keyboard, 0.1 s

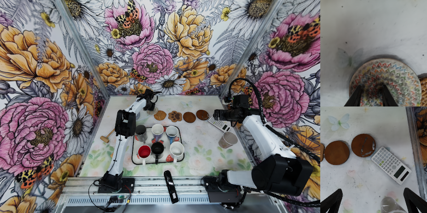R 410 598 425, 4 84 55, 100 0 -7, 93. L -85 770 629, 12 91 39, 96 0 -29, 31. Camera 794, 0 76 65, 100 0 0

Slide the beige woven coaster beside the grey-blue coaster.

L> a5 s7 x1
